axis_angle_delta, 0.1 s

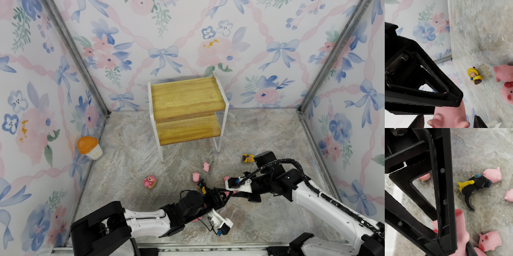R 205 -86 135, 7 69 -72, 99 3 12, 22. L 193 -56 142, 46 -85 -26, 10 34 -94, 48. Camera -79 63 907, 61 1 -79, -1 -100 -2

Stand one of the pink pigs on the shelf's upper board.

right rotation: -0.05 -0.35 -0.94 0.2; gripper: 1.7
left position: 0.7 -0.2 0.0; rotation: -0.45 0.57 0.69 1.4; gripper: 4.7
